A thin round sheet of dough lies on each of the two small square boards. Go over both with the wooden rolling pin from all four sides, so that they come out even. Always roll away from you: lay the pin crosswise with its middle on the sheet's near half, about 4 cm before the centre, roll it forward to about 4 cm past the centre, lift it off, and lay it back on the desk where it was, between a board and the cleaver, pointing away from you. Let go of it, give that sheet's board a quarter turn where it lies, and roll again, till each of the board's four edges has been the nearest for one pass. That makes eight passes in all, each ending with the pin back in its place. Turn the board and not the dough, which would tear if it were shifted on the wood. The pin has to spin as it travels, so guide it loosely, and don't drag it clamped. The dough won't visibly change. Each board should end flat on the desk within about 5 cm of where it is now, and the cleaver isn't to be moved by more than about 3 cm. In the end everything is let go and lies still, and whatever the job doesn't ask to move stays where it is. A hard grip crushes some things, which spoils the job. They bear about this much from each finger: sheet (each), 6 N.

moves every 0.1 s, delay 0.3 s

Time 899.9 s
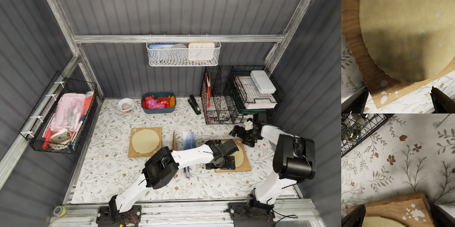C551 R593717379475589539585539465088 L562718336540591509591462483088

R505502490495502498500 L497501497
R505501491496502498500 L498502498
R505502491496502498500 L498502498
R505501492496502498500 L498501498
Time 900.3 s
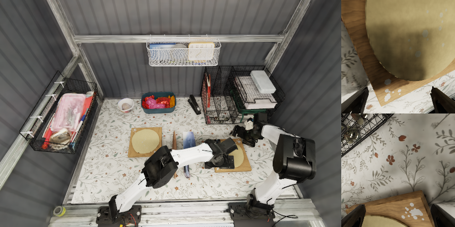C551 R594717378475589538585539465088 L561718336539592507591463483088

R505500494497501498500 L498501499
R504499496 L499501499
R503498499
R502498501
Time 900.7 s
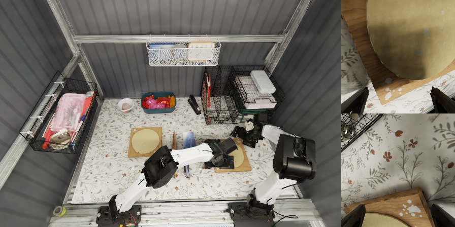C551 R594717377476590536585538463088 L560718335538592506591463483088

R501498501
R500498502
R500498502
R500498501
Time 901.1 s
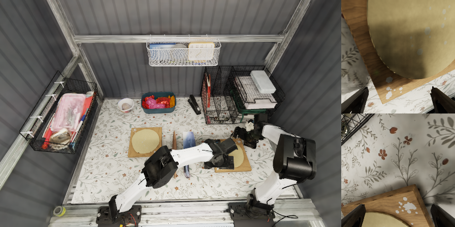C551 R595717376477591534585536462088 L560718335538592506592464483088

R500498501
R500498501
hold
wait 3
R500496501 L500496500
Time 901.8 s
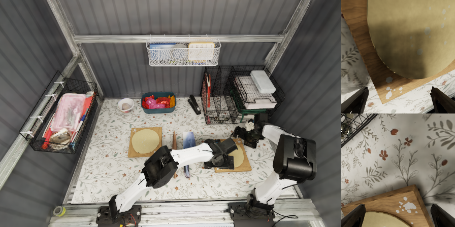C551 R595717376477591535585536462088 L560718335538592506591464483088

R500492501 L500491500
R493483499 L491479501501501501500
R485477496499499499500 L481470501501503503500
R475480493497497498500 L466470502502504504500
R467486490495496498500 L457470504504505504500
R463494488492497498500 L450477504504506505500
R474500487492499498500 L462489502503505505500
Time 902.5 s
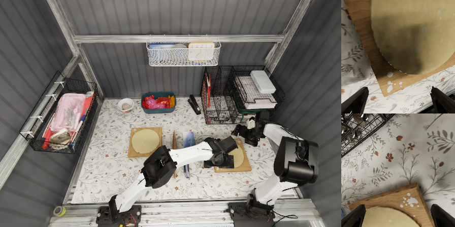C551 R594711377478590537586536464088 L558714335537593505592465481088

R476502488493500497500 L462499502503505507500
R475503489494500497500 L459505501504506507500
R469503489494499496500 L450506502504506508500
R474503491495499497500 L462500505505505505500
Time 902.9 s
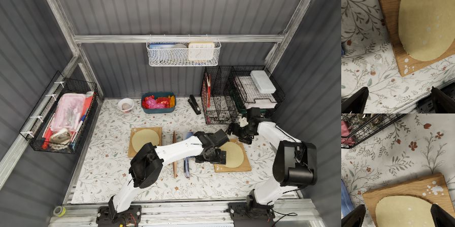C551 R584707375478592533589533469088 L547705337536593507591467476088

R475502492495500497490 L465496507506505504500
R475502492495500497490 L463498506506506504500
R470502491495499496495 L454502504506507506500
R475504491495499497500 L463501505505505505500
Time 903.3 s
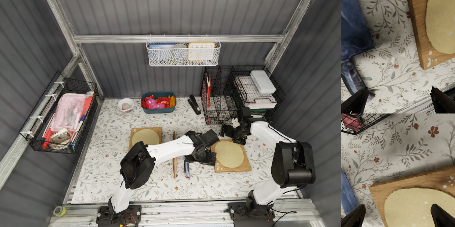C551 R574708373479594528591529472086 L534706338530595506592473471088

R476506491494500496492 L464500506506506505500
R476507491493500495491 L462501505506506505500
R471508490493499495495 L452503503505507507500
R476511490493499496500 L462501504505505505500
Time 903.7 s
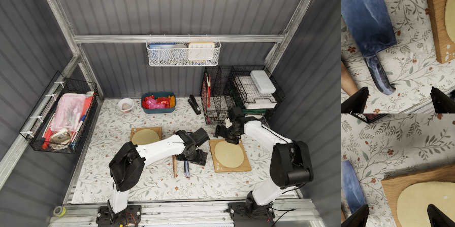C551 R565706372480594526593527476077 L522705339526596508591478465088

R478514488492500495492 L463500505505506505500
R477514489491500494492 L460503503505507506500
R472513490492499493495 L452505503505507507500
R477512490493499495500 L462504502504506506500
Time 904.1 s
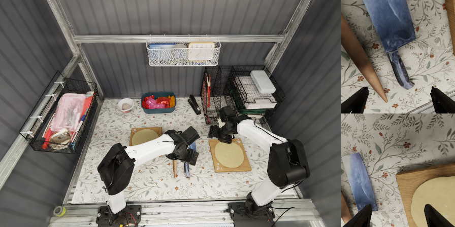C551 R556705370481595524595525479068 L511705341523597511590483460088

R479513488492500494491 L463502503505506506500
R478513488492500493491 L461503502504507506500
R472513489492499493495 L451505501504507508500
R478513488493499494500 L462504501504506507500
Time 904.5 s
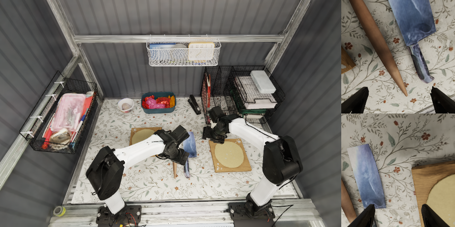C551 R547705369482596520596521483060 L499704342520597513588487455088

R480513488492500493492 L462504500504507507500
R479514488492500492492 L459506499503508507500
R473514488492499492495 L450506500503507508500
R479515487493499493500 L461504501503506507500
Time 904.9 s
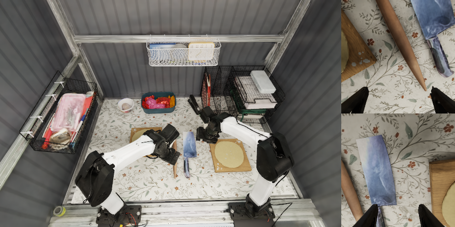C551 R538705367484597517597519486052 L488704344517597516587493450088

R481515486492499492500 L463504499503507507500
R480514487493500492500 L460507498502508508500
R475514487492499491500 L452508498502508509500
R480515486493499492500 L463506498502507507500
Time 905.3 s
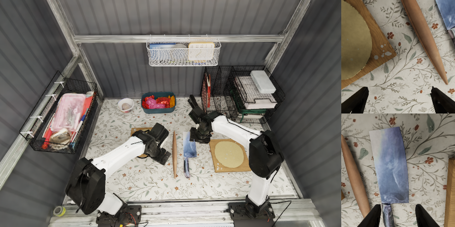C551 R529705366486598514598516489045 L476703346514597519584498446088

R481516486493499491500 L464506497502508507500
R482517486492499490500 L461507497502509507500
R476518487492498490500 L453508498502508508500
R482518486493498491500 L465507498502508506500
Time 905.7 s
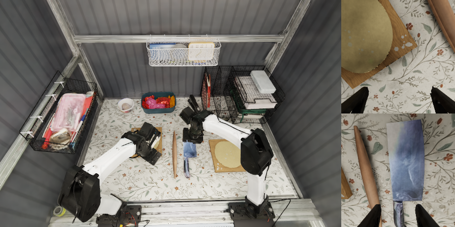C551 R520704365487599511599514492045 L464703347510597522582504442088

R485520484493498490500 L470507498502509506500
R489520485493499490500 L472509499502509505500
R487520487493499490500 L470509499502507505500
R488521486494499491500 L474508499502507504500
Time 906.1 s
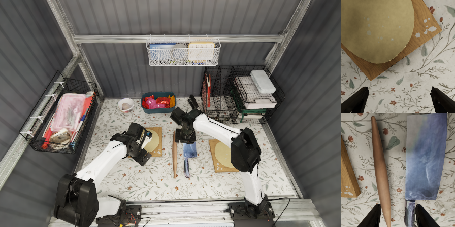C551 R511705364489599508599511496045 L451703348506597524578510439088

R492521486494500491500 L481507499501507504500
R497520488494500491500 L487507499501506503500
R499519490495500491500 L490507499500505502500
R500519490495500492500 L491508498500503501500
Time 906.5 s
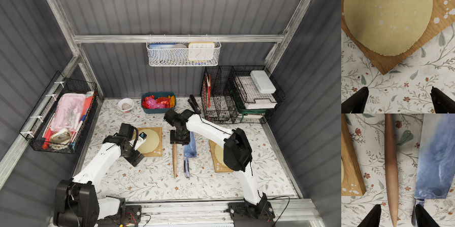C551 R504706363491599505600509498045 L442704348503596526575515436088

R500519489495500492500 L491507497500502501500
R499519489495500492500 L492508497500502501500
R498519489495500492500 L492507497
R498520489495500492500 L492507497500503500500
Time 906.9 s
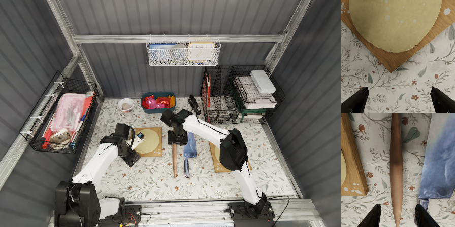C551 R502706362493600504600507499045 L438705349501596527572518433088

R501520489495501492500 L495507497
R504519490496501492500 L499506496
R505519490496501492500 L502506496
R505518491496501493500 L503506496
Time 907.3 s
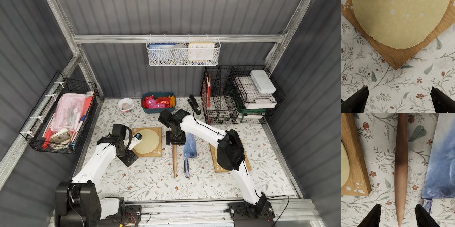C551 R500707362493600503600507500045 L435705349500596528571519432088

R505518491496501493500 L503506496
R505518492496501493500 L503506496
R504516493497501494500 L502505497
R503510495498500495500 L501503499
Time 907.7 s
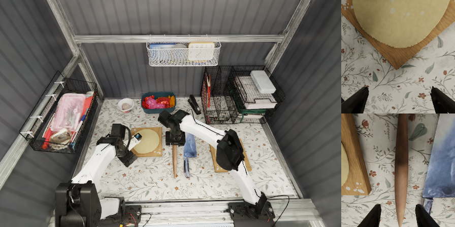C551 R500707361494600502600506500045 L434705349500596528570520431088

R502503498
hold
R501499501
hold
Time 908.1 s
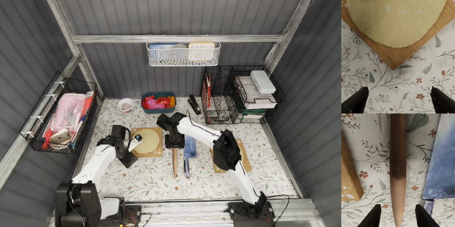C551 R500712359500600499600500499045 L435706349502596527570518431088

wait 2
R499508501
R499515501
R499519502
R500523501
R500522501
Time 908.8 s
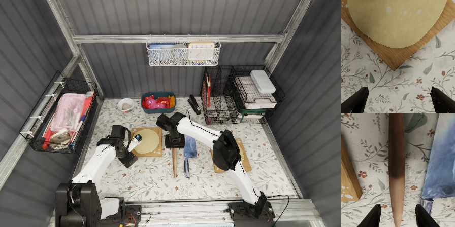C551 R500712359500600500600500499045 L435706349502596527570518431088

R500520501
R500518501
R500518501
R501518500
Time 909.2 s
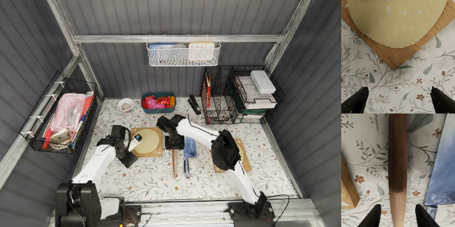C551 R500716359501600499600499499045 L435706349502596527570518431088

R501518500
R501516500
R501512500
R501510500
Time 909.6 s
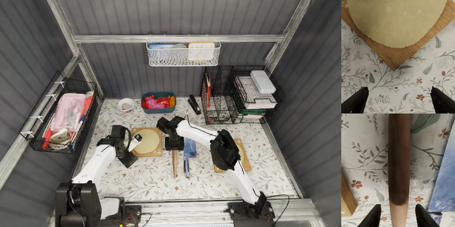C551 R500719360500600500600500499045 L435706349502596527570518431088

R502509499
R502508499
R502508499
R502507499
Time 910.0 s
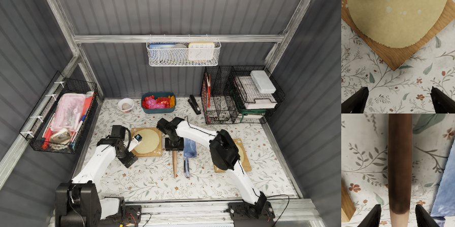C551 R500720360500600500600500499045 L435706349502596527570518431088

R501505500
R501502500
hold
hold
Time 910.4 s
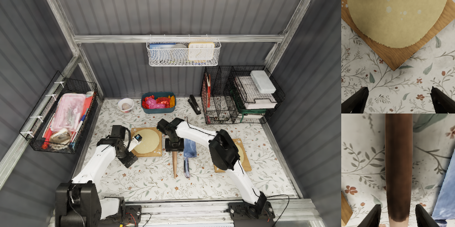C551 R500722359501600499600499499045 L435706349502596527570518431088

hold
R500499500500500501474
R500499500500500501474
R500499500500500501486
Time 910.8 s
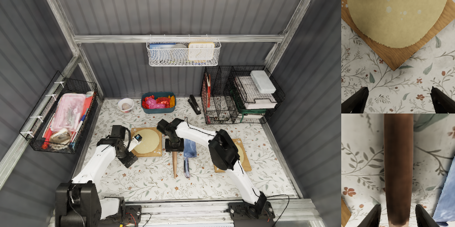C551 R500723359501600499600499499045 L435706349502596527570518431088

R500498499500500501492
R499498499500500501492
R499498499500500501492
R500493499
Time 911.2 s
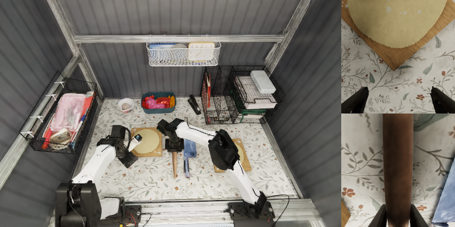C551 R500723359501600499600499499027 L435706349502596527570518431088

R500488500
R504475499500497500490
R509462497501495500490
R520455495501487499490
R528449496504481501490
R538456497505476501490
R545468497505474499490
R544480500506472499490
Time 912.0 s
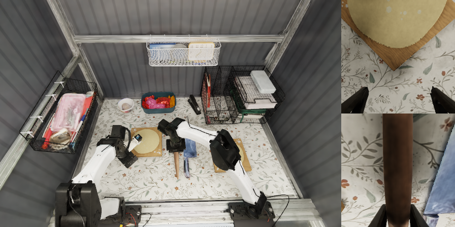C551 R503719357503600498600497506027 L435706349502596527570518431088

R540487501506471499490
R537487502507470500490
R535484504508470502490
R535483505508469502490
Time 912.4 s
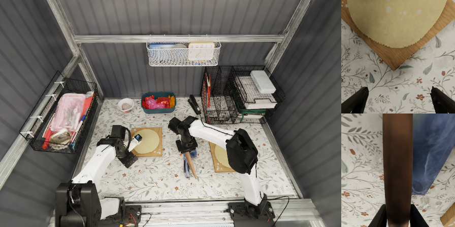C551 R519713353505600498596495529027 L435706349502596527570518431088

R536484505508469502490
R536486505508469501490
R536488504507469500490
R536487504507469500490
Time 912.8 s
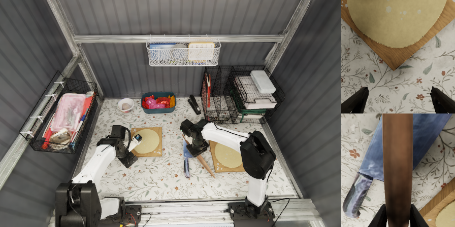C551 R533712351506600501584494553027 L435707349502596527570518431088

R535488504507469500490
R536488503507468500490
R536488502507468500490
R536489502507468500490
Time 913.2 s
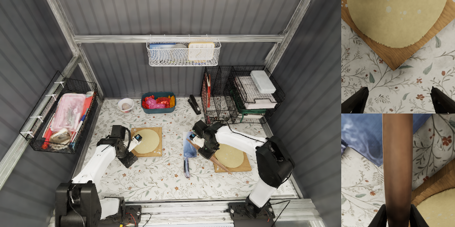C551 R546711349506600505567492574027 L435707349502596527570518431088

R536489502507468499490
R536492502507467499490
R534494502506468499490
R522495503505475500490
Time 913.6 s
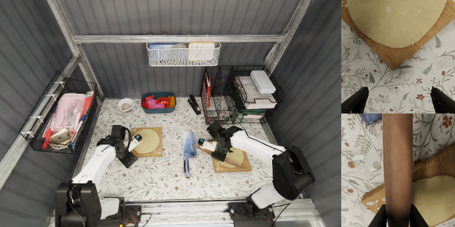C551 R560711347504599510545489589027 L435707349502596527570518431088

R516497504505477500490
R512499504504479501490
R512500503504482502490
R511498503504484502490
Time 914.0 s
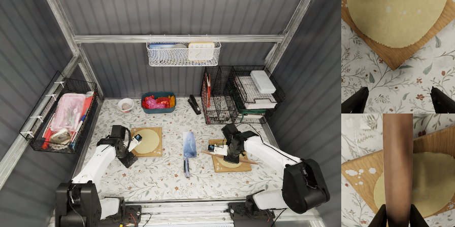C551 R573711346505599513522486596027 L435707349502596527570518431088

R504496505504487503490
R501496506504490503490
R499497506504492503490
R500499505503493503490
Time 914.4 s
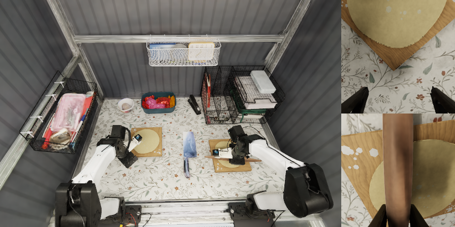C551 R578713345504599514508486599027 L435707349502596527570518431088

R501499504503494503490
R500498505503495503490
R498498505504496503490
R496498506504497503490
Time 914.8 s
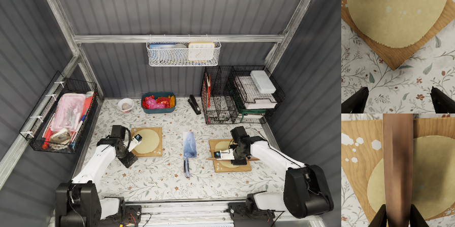C551 R580715345503599515501485599027 L435707349502596527570518431088

R495496506503498504490
R495494507503498504490
R496494505502499503490
R496494505502499503490
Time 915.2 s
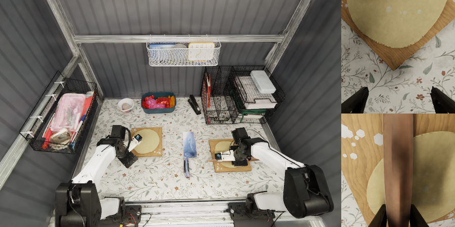C551 R581717345502599516498484599027 L435707349502596527570518431088

R496494505502499503490
R496494505502499503490
R496495505502499503490
R497495505502500502490
R498495505
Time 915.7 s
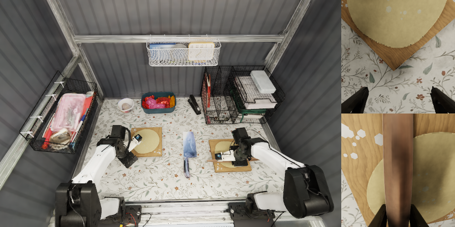C551 R581717345502599516498484599027 L435707349502596527570518431088

R499495504
R499495504
R499496503
R500498502
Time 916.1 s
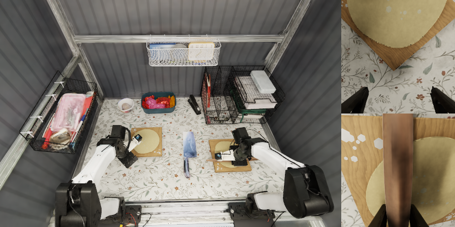C551 R580716345500599516497484599027 L435707349502596527570518431088

hold
hold
hold
R500501499500500500514
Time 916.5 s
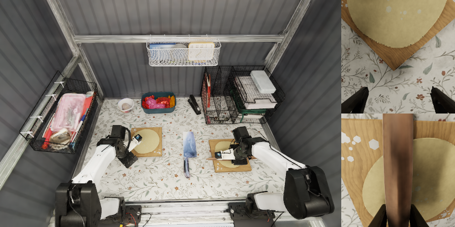C551 R579715347499598518497482598027 L435707349502596527570518431088

R500501499500500500508
hold
hold
hold
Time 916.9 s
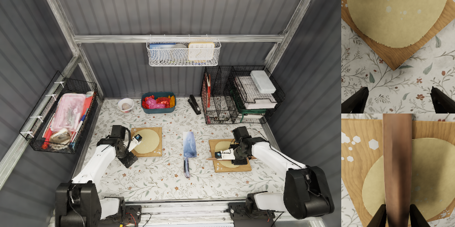C551 R579715347499598518497482598033 L435707349502596527570518431088

hold
hold
R500501503
R500502507
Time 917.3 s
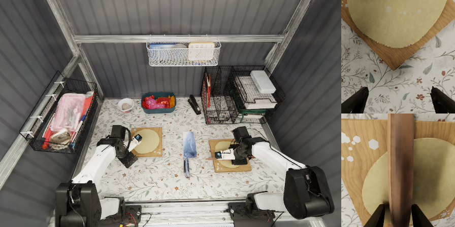C551 R579715347499598518497482598035 L435707349502596527570518431088

R500501519
R499501530
R500501526
R500501527
R500501524
R500503524
R500504518
